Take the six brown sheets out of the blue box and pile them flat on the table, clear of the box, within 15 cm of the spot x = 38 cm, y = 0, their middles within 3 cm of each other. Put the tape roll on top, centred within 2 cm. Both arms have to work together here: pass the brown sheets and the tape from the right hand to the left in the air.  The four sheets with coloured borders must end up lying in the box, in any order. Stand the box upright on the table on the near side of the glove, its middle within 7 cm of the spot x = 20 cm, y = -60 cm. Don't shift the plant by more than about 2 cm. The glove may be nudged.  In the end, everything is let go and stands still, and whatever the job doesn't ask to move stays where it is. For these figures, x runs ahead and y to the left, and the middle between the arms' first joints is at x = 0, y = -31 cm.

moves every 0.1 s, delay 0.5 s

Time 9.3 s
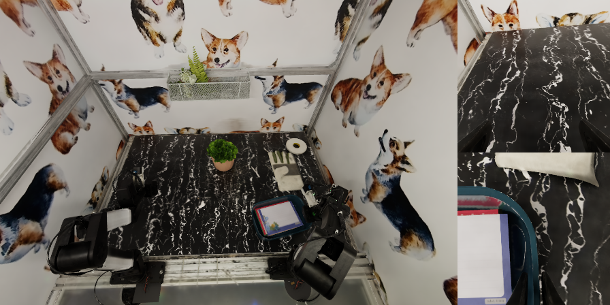C551 R584709335489591540597502523028 L398702372493546588600508504093

R470480484485563505500
R466496479482571508500
R468498478482576508500
R467495482483579509500
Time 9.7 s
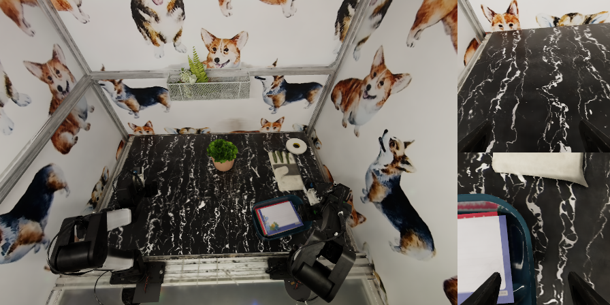C551 R585704335493591540599501516074 L398702372493546588600508504093

R464493484484581510500
R463494486486581511500
R463496487488579512500
R472509488491564509500
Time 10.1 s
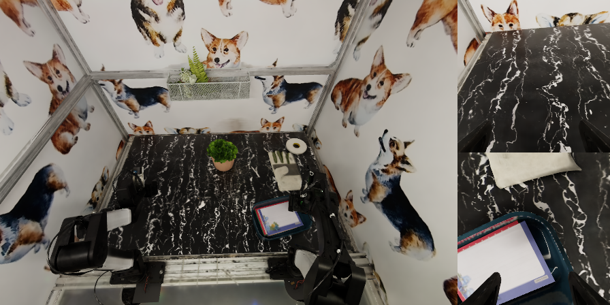C551 R573698335503596529597504475074 L398702372493546588600508504093

R480522490494548507500
R491530491496530503500
R497533493497517501500
R499527497499509500500
